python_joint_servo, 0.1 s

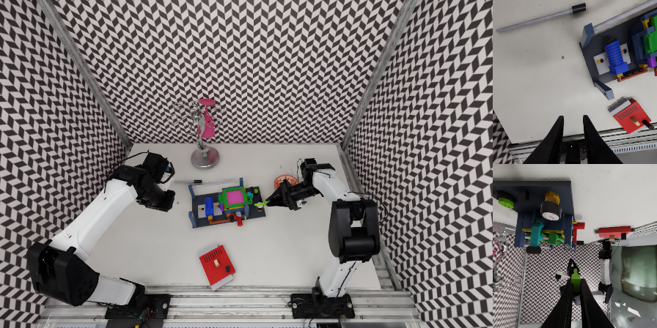R joints 3 102 75 -65 -61 82, 307 -142 153, -7 87 -49, -99 -11 -6, 11. L joints -16 84 78 -71 -3 -4, 286 231 168, 20 -1 -98, -21 -98 -3, 27. Camera -107 -60 880, 63 0 -77, 0 -100 -1
right.servo_j([0.049, 1.784, 1.302, -1.135, -1.066, 1.431])
right.gripper.move(0.011)
left.servo_j([-0.281, 1.465, 1.354, -1.242, -0.048, -0.064])
left.gripper.move(0.027)

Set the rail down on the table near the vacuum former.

right.gripper.move(0.000)
left.servo_j([-0.177, 1.455, 1.429, -1.286, 0.016, 0.141])
left.gripper.move(0.026)
